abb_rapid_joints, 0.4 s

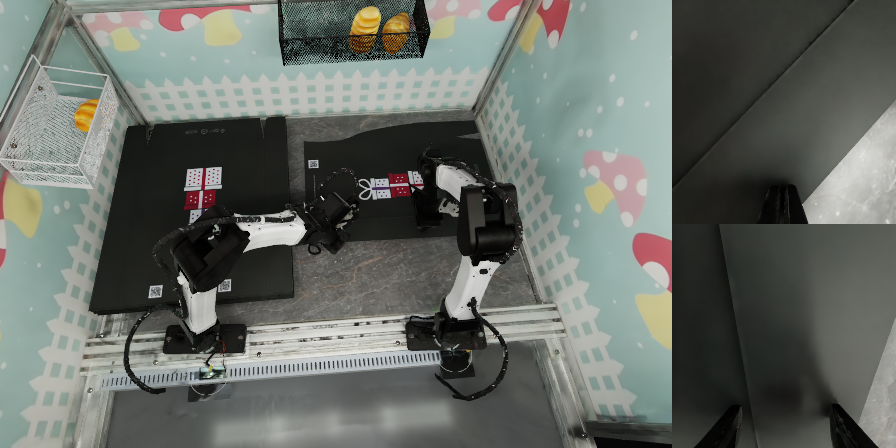R joints 4 110 71 -52 -1 91, 331 -280 16, -3 1 -100, -100 -4 3, 55. L joints -52 111 65 -17 -2 -4, 281 -32 20, 32 -33 -89, -71 -70 0, 0. Camera -166 -7 965, 46 -2 -89, -2 -100 1
T_ROB_R: MoveAbsJ [3.6,110.0,70.8,-52.0,-1.3,91.2], vmax, fine, tool0;
T_ROB_R: g_MoveTo 55.4;
T_ROB_L: MoveAbsJ [-51.6,110.5,65.2,-17.1,-2.0,-4.2], vmax, fine, tool0;
T_ROB_L: g_MoveTo 0.0;

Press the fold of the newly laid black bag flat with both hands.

T_ROB_R: MoveAbsJ [4.2,110.3,69.0,-45.2,-0.7,89.8], vmax, fine, tool0;
T_ROB_R: g_MoveTo 56.5;
T_ROB_L: MoveAbsJ [-51.2,112.4,64.1,-12.3,-1.5,-3.5], vmax, fine, tool0;
T_ROB_L: g_MoveTo 0.4;
